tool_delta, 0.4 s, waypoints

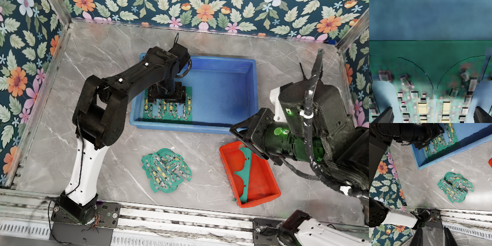R 122 481 180, -52 75 40, 69 65 -33, 18. L -47 806 417, 0 100 0, 100 0 -1, 82. Camera 824, 2 92 38, 100 -2 0

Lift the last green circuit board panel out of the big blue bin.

R500500500500500500501 L496497512501498502481
